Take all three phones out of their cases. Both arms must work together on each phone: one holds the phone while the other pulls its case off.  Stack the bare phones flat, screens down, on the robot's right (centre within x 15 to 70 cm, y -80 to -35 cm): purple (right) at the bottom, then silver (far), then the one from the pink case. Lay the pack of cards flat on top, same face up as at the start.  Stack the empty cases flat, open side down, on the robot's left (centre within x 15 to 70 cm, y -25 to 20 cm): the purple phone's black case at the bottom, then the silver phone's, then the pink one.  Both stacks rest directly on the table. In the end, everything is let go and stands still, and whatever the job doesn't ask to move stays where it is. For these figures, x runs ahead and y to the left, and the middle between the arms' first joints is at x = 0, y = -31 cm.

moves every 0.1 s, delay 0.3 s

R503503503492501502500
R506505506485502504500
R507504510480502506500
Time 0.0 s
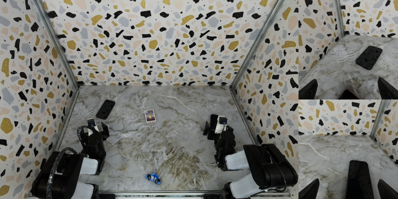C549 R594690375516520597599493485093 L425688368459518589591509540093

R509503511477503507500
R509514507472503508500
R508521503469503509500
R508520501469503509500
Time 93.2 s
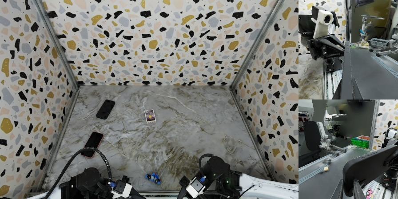C549 R522655266425499434434502575015 L499657272595502468468498405009

R495503505500504499504 L502490508501496495492
R496503504500504499500 L502490506501496495492
R496503504500503499504 L502492504501497495492
R497503503500502499504 L501495503501498497492
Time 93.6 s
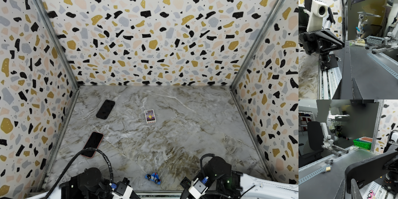C549 R523654265427499432432500573008 L498658271594504465466497406009

R498503502 L501498502
R499502501500501499504
R500502500
L500502500
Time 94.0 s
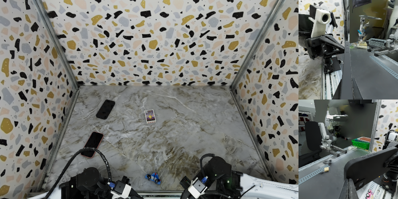C549 R522654266425499434434500575000 L498656272595500467467500405009

L500502500
L500502500
L500502500
L500502500
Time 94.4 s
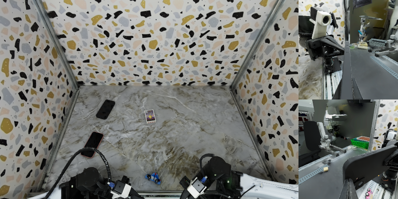C549 R521655266424499435435501576000 L499656273595500468468500405009

L500502500
L500502500
hold
R500500499500499500490
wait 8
R510498508
R519499515500501501500
R526498509500506501500
R528501496499511498500
R523508483496514495500
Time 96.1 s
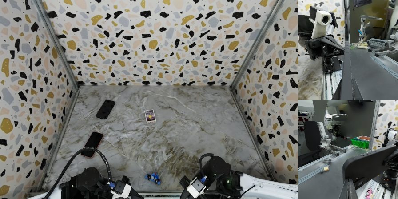C549 R522654268424499435435500576000 L499656273595500468468500405009

R513515484494520491500
R502523491492525487500
R496524499493532486500
R490520514497531488500 L506500507496494504492
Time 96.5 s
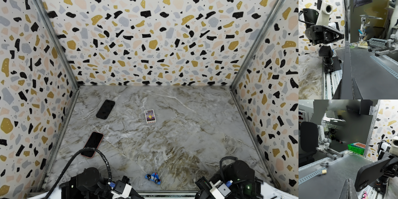C549 R534646263421492439440488579000 L499656273595501468468499405009

R486513526500530492500 L512501515492489508492
R486506532501526496500 L517501521488484512492
R490500527500519500500 L518497527487480513492
R495496518500511501500 L517489528488477510492
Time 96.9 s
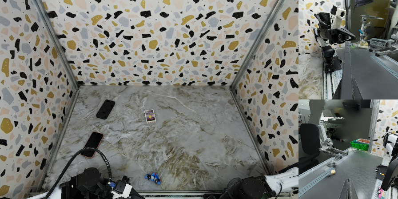C549 R537652253416497445445500584000 L499657273595502470470498405009

R498493511499507502500 L515486529489476508492
R499493508499504502500 L510486523492481505492
R500493506499503503500 L509488523494482504492
R500495503 L508488521495483503492
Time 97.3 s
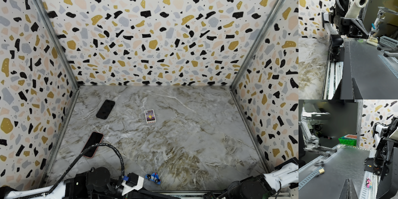C549 R534654258409501460460500591000 L505661279598516485488483402009

R501497500 L509487518495484503492
R500498499 L506484514496488501492
R499498501497501500500 L505483513497489500492
R498498503495502499500 L505482513498489499492
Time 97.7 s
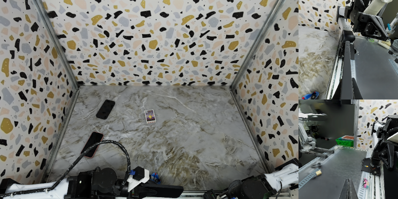C549 R534653260407500463463500593000 L508663285597525500506476403009

R497497504492503498500 L506483512498489499492
R497497505491503497500 L506484511498489500492
R497497505490504497500 L506484512497489500492
R497498505491504497500 L505483510498491499492
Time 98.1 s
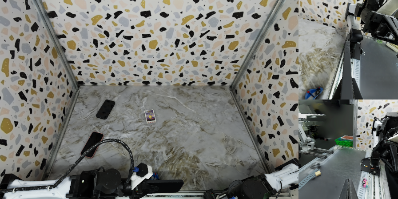C549 R534653261407500464464502593000 L509664288595531509518474405009

R497499503494503498500 L504482508498493497492
R498500501496501498500 L502482505499496496492
L502481503500498496492
R499500498 L502481502500499496492
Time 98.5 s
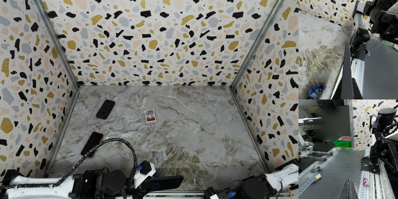C549 R533652263405499469469509595000 L511665291592535517527474407009

R499500498 L502481502500499495492
R499500498 L503483501500499496492
L502490501
L501495501
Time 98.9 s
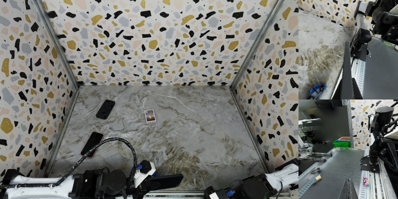C549 R533652263405499470470512595000 L511664291592535518528473408009

hold
hold
hold
R498499505493504499540 L503501506500492502492
